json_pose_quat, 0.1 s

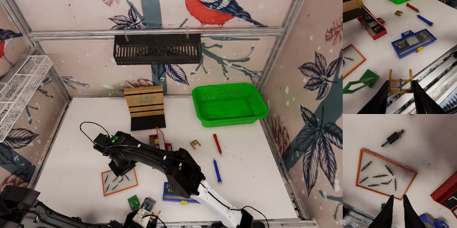R 239 141 65, 6 7 -100, 65 -76 -2, 16. L 54 24 83, 63 -40 -67, -53 -85 0, 46. Camera -116 -58 876, 63 0 -77, -2 -100 -1
{"right": {"position": [0.239, 0.141, 0.065], "rotation": [0.024, -0.938, -0.345, -0.041], "gripper": 0.016}, "left": {"position": [0.054, 0.024, 0.083], "rotation": [0.113, 0.877, -0.253, 0.393], "gripper": 0.046}}

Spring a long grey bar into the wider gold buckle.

{"right": {"position": [0.233, 0.147, 0.052], "rotation": [0.033, -0.938, -0.343, -0.032], "gripper": 0.015}, "left": {"gripper": 0.000}}
